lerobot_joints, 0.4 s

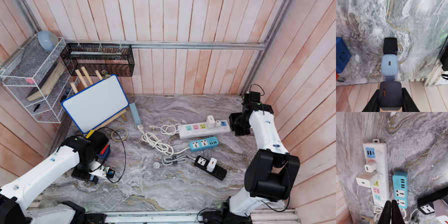R joints -13 93 81 -59 -6 72, 357 -374 171, 34 3 -94, -93 -10 -34, 0. L joints -23 71 50 -74 -20 77, 175 295 119, 6 35 -93, -98 18 1, 27. Camera -115 -43 872, 64 -2 -77, -2 -100 1
{"right_j1.pos": -13.5, "right_j2.pos": 92.8, "right_j3.pos": 80.9, "right_j4.pos": -58.6, "right_j5.pos": -6.2, "right_j6.pos": 71.9, "right_grip.pos": 0, "left_j1.pos": -22.7, "left_j2.pos": 71.2, "left_j3.pos": 50.5, "left_j4.pos": -74.0, "left_j5.pos": -20.1, "left_j6.pos": 76.5, "left_grip.pos": 31}

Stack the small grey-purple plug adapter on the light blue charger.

{"right_j1.pos": -13.5, "right_j2.pos": 92.9, "right_j3.pos": 80.9, "right_j4.pos": -58.6, "right_j5.pos": -6.2, "right_j6.pos": 71.9, "right_grip.pos": 0, "left_j1.pos": -23.2, "left_j2.pos": 72.3, "left_j3.pos": 49.7, "left_j4.pos": -72.0, "left_j5.pos": -20.2, "left_j6.pos": 75.4, "left_grip.pos": 13}
